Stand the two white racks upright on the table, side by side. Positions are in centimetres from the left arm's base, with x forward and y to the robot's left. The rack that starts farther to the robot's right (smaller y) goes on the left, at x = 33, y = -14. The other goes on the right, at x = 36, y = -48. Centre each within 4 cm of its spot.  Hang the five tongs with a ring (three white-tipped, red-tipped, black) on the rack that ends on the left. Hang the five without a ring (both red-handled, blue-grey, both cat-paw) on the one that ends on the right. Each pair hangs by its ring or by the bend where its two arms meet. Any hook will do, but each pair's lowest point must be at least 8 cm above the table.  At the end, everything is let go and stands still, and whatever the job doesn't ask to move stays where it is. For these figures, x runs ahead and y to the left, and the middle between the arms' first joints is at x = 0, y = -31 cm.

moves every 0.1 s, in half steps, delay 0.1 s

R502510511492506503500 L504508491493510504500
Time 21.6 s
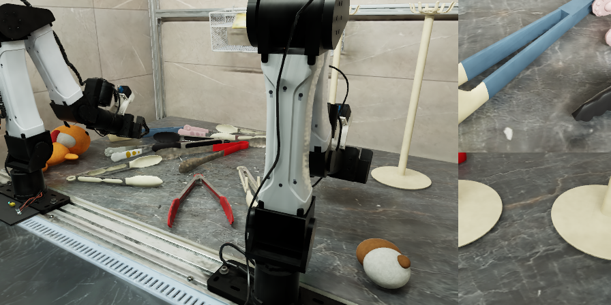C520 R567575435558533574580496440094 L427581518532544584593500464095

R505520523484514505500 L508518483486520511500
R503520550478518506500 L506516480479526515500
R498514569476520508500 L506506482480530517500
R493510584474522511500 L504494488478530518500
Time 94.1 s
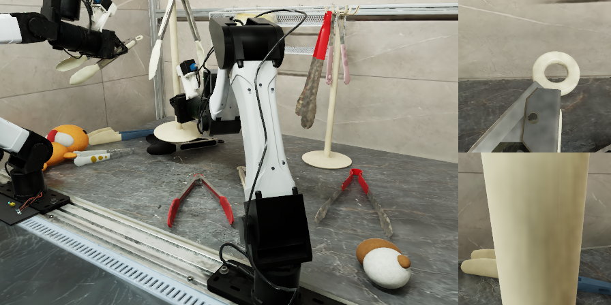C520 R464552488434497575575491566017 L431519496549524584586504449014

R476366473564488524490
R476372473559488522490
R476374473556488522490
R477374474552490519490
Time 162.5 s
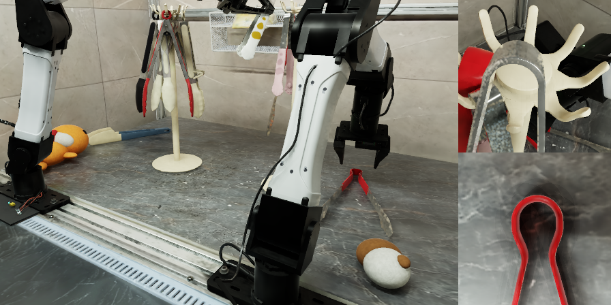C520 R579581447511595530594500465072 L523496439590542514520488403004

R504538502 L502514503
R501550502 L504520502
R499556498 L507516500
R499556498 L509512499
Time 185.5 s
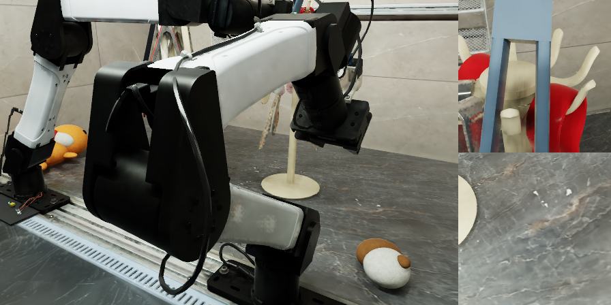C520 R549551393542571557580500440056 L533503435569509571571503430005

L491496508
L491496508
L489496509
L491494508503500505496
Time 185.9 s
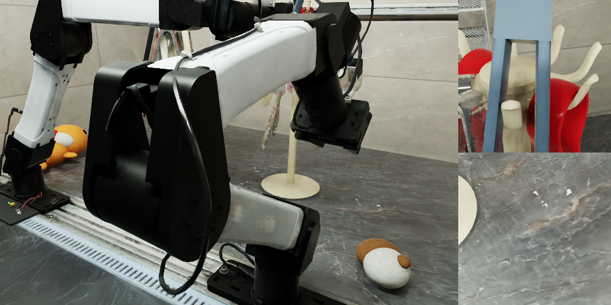C520 R549551393542571557580500440056 L533504435570508571572501430005

L491494508504500507496
L489494509504500507496
L489494509504500507496
L491494508503500505496
L491494505
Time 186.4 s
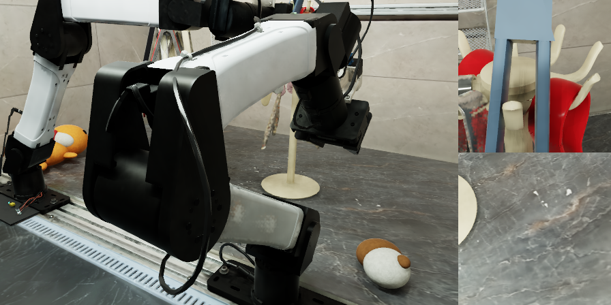C520 R549551393542571557580500440056 L533504435570508571571503430005

L493494504
L494494501
L496494500
L496494500
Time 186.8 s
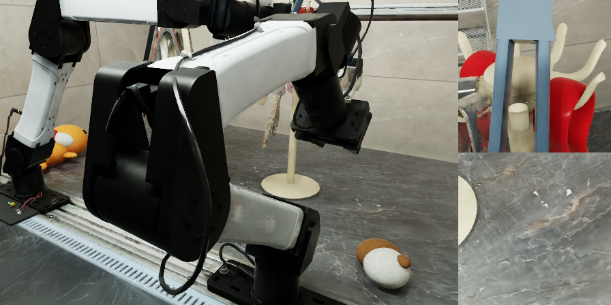C520 R549551393542571557580500440056 L533503436570509571571505430005

L498496501
L498496501
hold
hold
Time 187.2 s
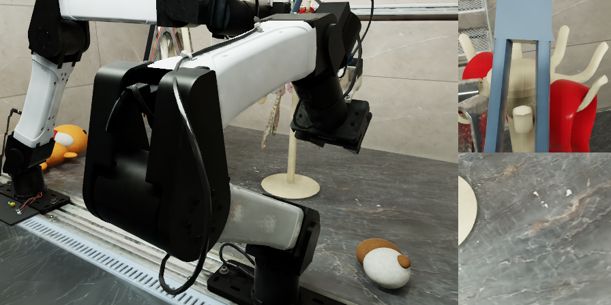C520 R549551393542571557580500440056 L532503436570509571571505430005

hold
L500498500
L500500500
L503504501
L503506501
L502506503500498496496
L503506505499498494496
L501510506500490488496
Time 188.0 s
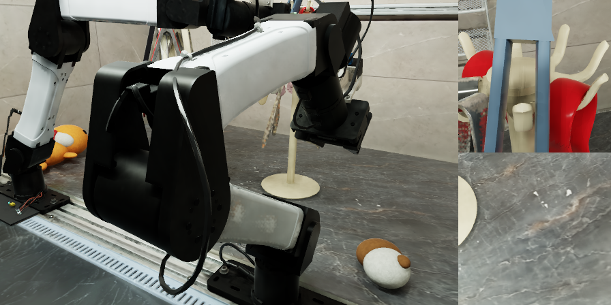C520 R549551393542571557580500440056 L533504436570508571571504430005

L501512506501484483496
L503518505503480479496
L505526504503478479496
L513542499504478483496
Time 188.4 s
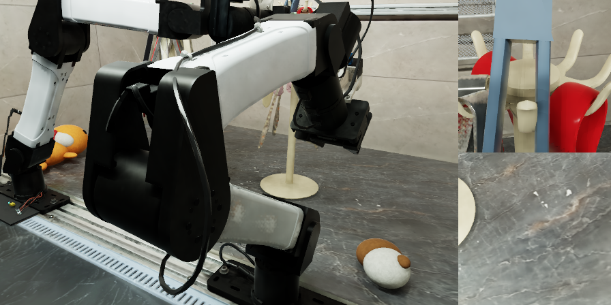C520 R549551393542571557580500440056 L532503437566501575575498434005

L521560496504480491496
L520560495503486498496
L518556496502492503496
L516548495504496507514
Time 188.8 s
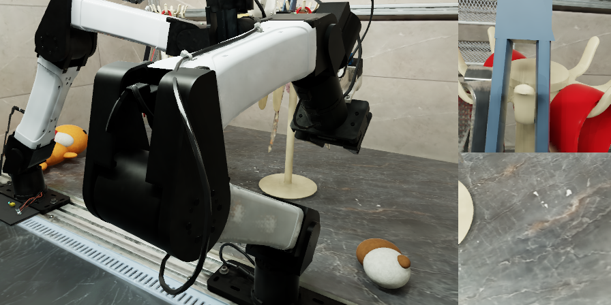C520 R549551393542571557580500440056 L533505437560496580579492439005

L516544495503496508511
L516544495503496508508
L521548492505500511500
L521546489503502512500
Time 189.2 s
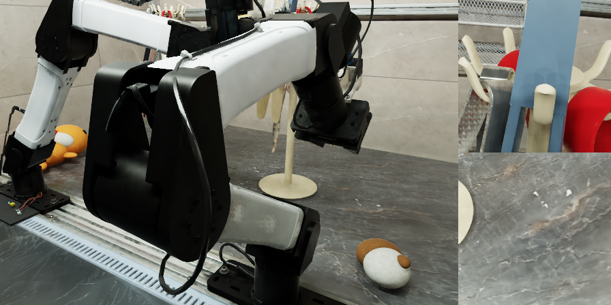C520 R549551393542571557580500440056 L532506438557495582581491443016

L518536491504504510500
L514522492503504508500
L507512493501504506500
L489504479501502502500
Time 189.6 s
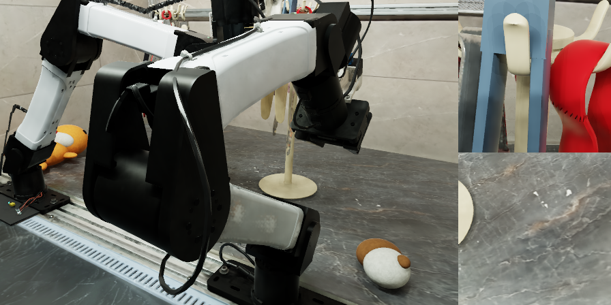C520 R549551393542571557580500440056 L533510437557497582582494443016

L475500464500500500500
L455502439
L438488419499500498500
L411474435498510501500
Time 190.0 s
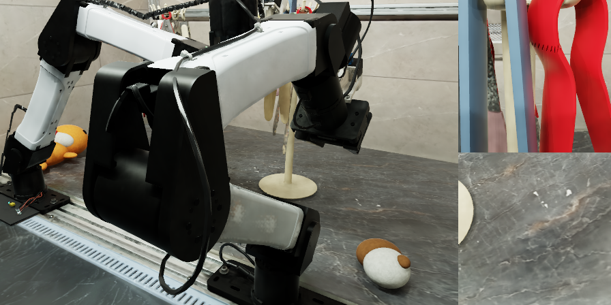C520 R549551393542571557580500440056 L531518429559499581581501441016

L388454468496516505500
L359450531490520511500
L349456575482524513500
L343488588476526522500
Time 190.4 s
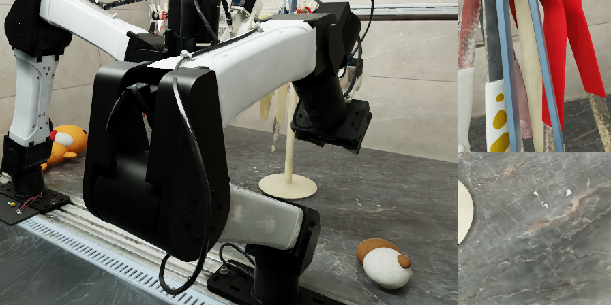C520 R549551393542571557580500440056 L512516427568506573572510432016

L346520586472528527500
L348544570468530532500
L344558559464532534500
L340554550462530530500
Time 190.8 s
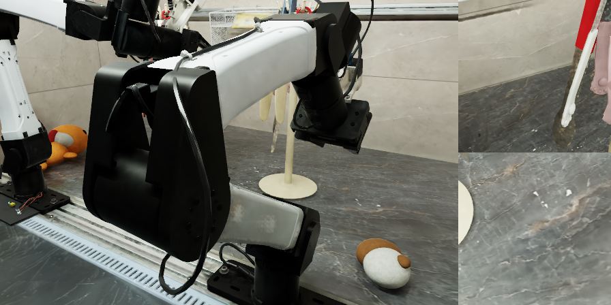C520 R549551393542571557580500440056 L487518441575525561561510421016

L336552543459528528500
L337554540461520524500
L340562538462514526500
L347574541466502526500
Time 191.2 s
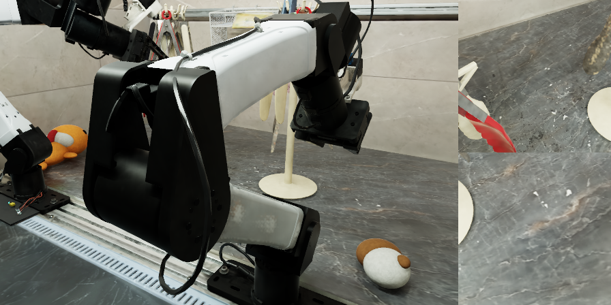C520 R549551393542571557580500440056 L461523452576543549554500416016

L353580544470494523500
L362584548474482523500
L373586550479474523500
L392578546482470520500
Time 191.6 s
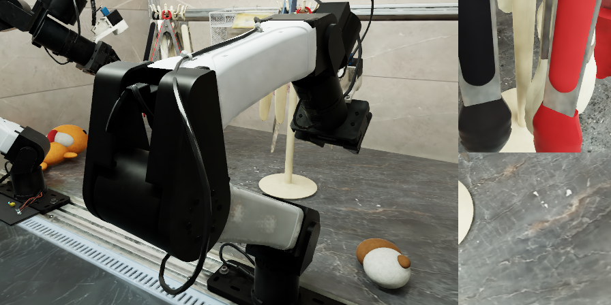C520 R549551393542571557580500440056 L434536465560559554570495429016

L403568544487470517500
L419554536491472512500
L429544534495474510500
L441534527498480508500
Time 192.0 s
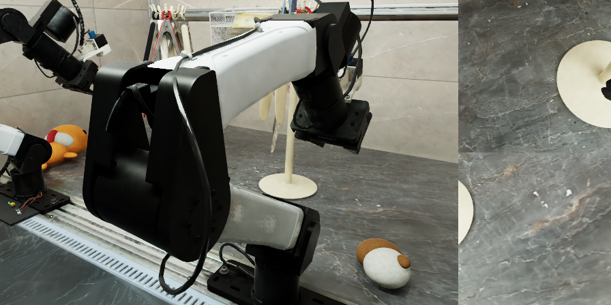C520 R549551393542571557580500440056 L421546472543568559583497444016

L449528527500482507500
L459520521501486506500
L467514516503488505500
L482504509504494502500
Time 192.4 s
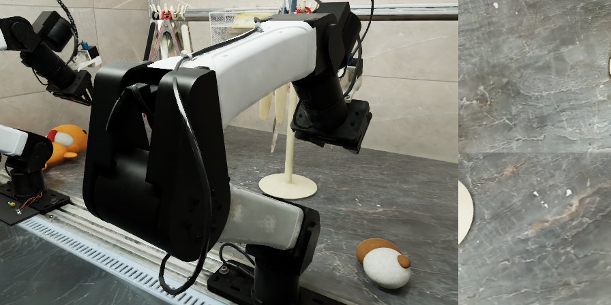C520 R549551393542571557580500440056 L413552476532572561589499454016

L491498505
L498494504506500499500
L498494504
L498494504
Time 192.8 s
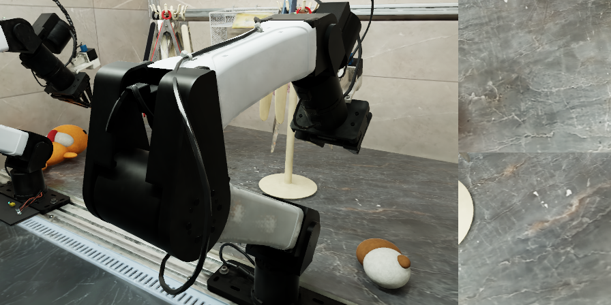C520 R549551393542571557580500440056 L412553476531573561589500455016

L498492504506498499500
L500490504506500499500
L500492504
L500494504
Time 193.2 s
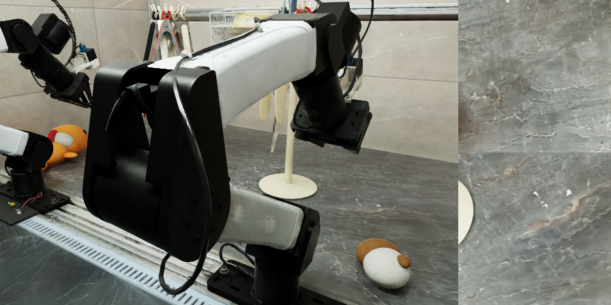C520 R549551393542571557580500440056 L411552477531572562589500455016

L499494503
hold
hold
hold
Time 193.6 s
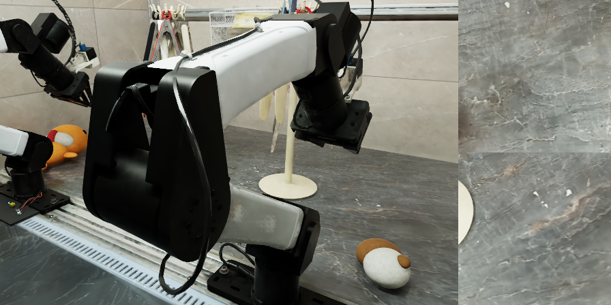C520 R549551393542571557580500440056 L411552477531572562589500455016

hold
hold
hold
hold
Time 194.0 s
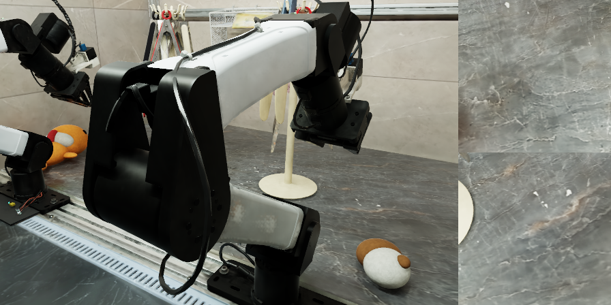C520 R549551393542571557580500440056 L411552477531572562589500455016

hold
hold
hold
hold
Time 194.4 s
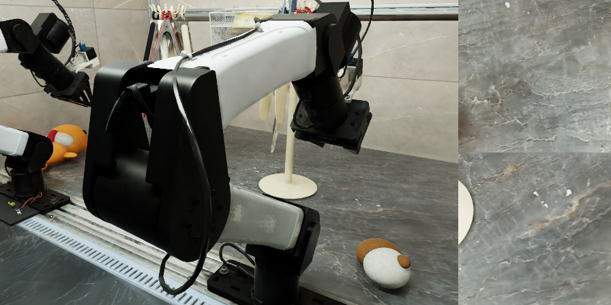C520 R549551393542571557580500440056 L411552477531572562589500455016

hold
hold
hold
hold
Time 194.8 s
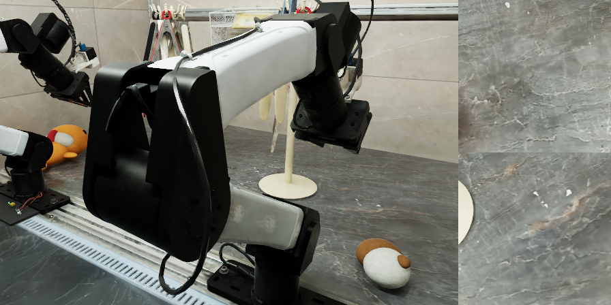C520 R549551393542571557580500440056 L411552477531572562589500455016

done
